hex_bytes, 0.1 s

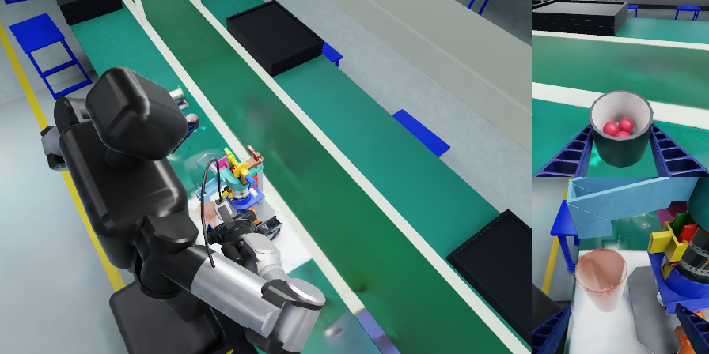R -137 1032 495, -41 56 72, 86 -3 51, 102. L -314 1123 990, 66 26 70, 73 0 -69, 53. Camera 1228, 0 84 53, 100 0 0

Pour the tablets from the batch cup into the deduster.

7CB89178585279C7DF0278368787DE7447FD832A3C
